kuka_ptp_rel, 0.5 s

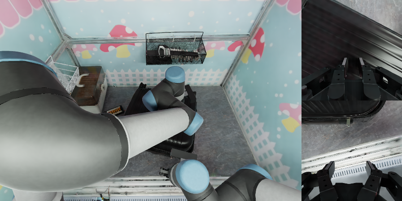R joints -151 -98 153 -155 -93 43, 209 -50 205, 18 3 -98, -25 -96 -7, 62. L joints -228 -63 101 -136 -95 31, 506 -98 238, 3 -16 -99, -98 -18 0, 22. Camera 82 46 880, 63 -1 -78, -2 -100 -1

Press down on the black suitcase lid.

R: PTP_REL {A1 -0.94, A2 16.55, A3 -0.85, A4 -18.92, A5 -5.40, A6 -2.29}
R: GRIP(61.6)
L: GRIP(22.1)
